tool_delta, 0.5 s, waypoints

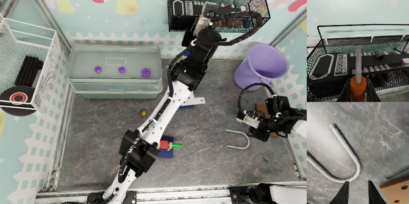R 518 694 160, 1 100 1, 62 -1 78, 28. L 187 360 468, 15 -3 99, 99 -1 -15, 18. Camera 750, 6 91 40, 100 -7 0

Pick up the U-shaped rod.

R500500500500500500499 L473505505499500501482
